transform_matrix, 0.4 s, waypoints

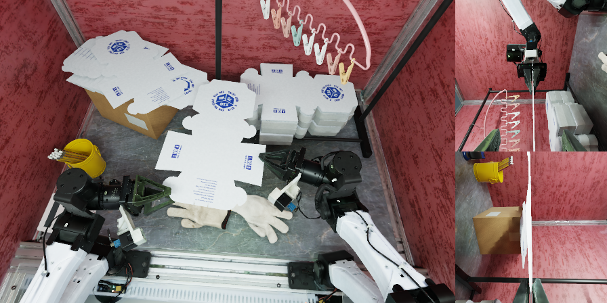R 239 -101 273, 30 95 0, 0 0 100, 2. L 121 122 277, 10 -99 0, 1 0 -100, 54. Camera -88 -23 853, 50 2 -86, 6 -100 1
right matrix: -0.953 0.004 0.304 0.239 0.304 0.000 0.953 -0.101 0.004 1.000 -0.001 0.273; gripper: 0.002
left matrix: -0.995 0.008 0.100 0.121 -0.100 0.003 -0.995 0.122 -0.008 -1.000 -0.003 0.277; gripper: 0.054

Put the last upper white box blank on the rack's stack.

right matrix: -0.888 -0.001 0.460 0.251 0.460 -0.005 0.888 -0.130 0.002 1.000 0.005 0.271; gripper: 0.000
left matrix: -0.946 -0.004 0.324 0.147 -0.324 0.003 -0.946 0.149 0.003 -1.000 -0.004 0.274
